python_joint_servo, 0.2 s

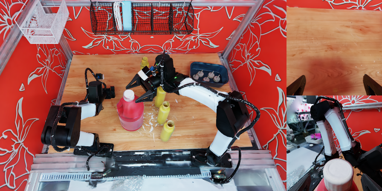R joints 44 103 79 5 -82 -18, 187 106 295, -59 81 -5, 81 59 -3, 76. L joints 0 78 20 25 -1 -5, 348 300 75, 84 0 -54, 5 -100 7, 95. Camera -165 44 871, 51 3 -86, 8 -100 1
right.servo_j([0.772, 1.802, 1.373, 0.095, -1.426, -0.310])
right.gripper.move(0.076)
left.servo_j([-0.002, 1.361, 0.353, 0.432, -0.022, -0.091])
left.gripper.move(0.095)

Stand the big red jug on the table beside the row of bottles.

right.servo_j([0.817, 1.815, 1.370, 0.203, -1.349, -0.228])
